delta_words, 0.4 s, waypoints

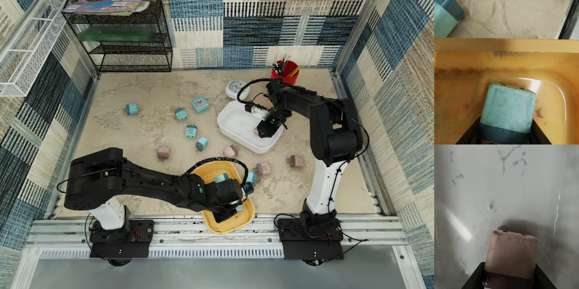R 169 826 556, -22 97 11, 57 3 82, 43. L 27 836 257, 41 90 15, 37 -1 -93, 43. Camera 860, -2 86 52, 100 2 0

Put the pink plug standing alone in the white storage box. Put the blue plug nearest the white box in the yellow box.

R right 1 up 1 away 5 tipaway 1 close 43 L right 4 up 3 away 3 tipaway 1 tipright 1 close 43
